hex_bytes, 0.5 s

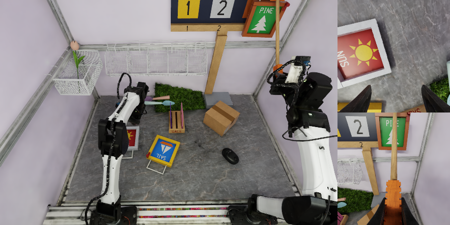R 429 415 533, 5 9 99, 100 1 -5, 21. L -189 765 591, -23 96 19, 23 -13 96, 79. Camera 877, 0 77 63, 100 0 0

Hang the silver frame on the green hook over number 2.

7DB82C7FF7D67D080BFFF84282091B8937FA6AF1F2
